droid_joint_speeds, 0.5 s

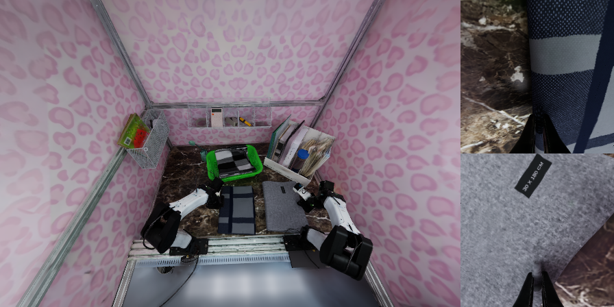R joints -28 62 34 -51 -22 -57, 190 -331 58, 32 26 -91, 53 -85 -6, 9. L joints -33 83 44 -41 9 -30, 202 142 33, 5 -22 -97, -7 -97 22, 9. Camera -108 66 898, 64 0 -77, -3 -100 -2

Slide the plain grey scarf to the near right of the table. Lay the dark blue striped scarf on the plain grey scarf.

[-0.23, 0.17, 0.08, -0.03, -0.05, -0.25, 1.00, -0.13, 0.10, 0.08, 0.05, -0.01, -0.13, 1.00]
